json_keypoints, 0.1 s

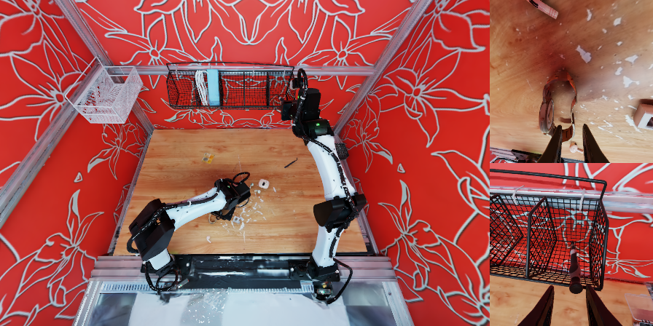R 588 -173 353, 91 18 -37, 19 -98 0, 35. L 208 104 49, 4 26 -96, -31 -91 -26, 25. Camera -3 -15 850, 51 1 -86, 4 -100 1
{"right": {"points": [478.9, -194.9, 397.3, 583.2, -146.5, 353.3, 593.7, -200.3, 353.1]}, "left": {"points": [204.0, 72.4, 164.8, 201.5, 83.8, 43.3, 215.4, 124.5, 55.0]}}

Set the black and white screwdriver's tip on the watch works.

{"right": {"points": [494.9, -196.7, 390.5, 597.4, -147.8, 343.2, 608.4, -201.7, 343.2]}, "left": {"points": [204.4, 77.6, 149.7, 200.7, 88.4, 28.2, 214.9, 128.5, 39.3]}}
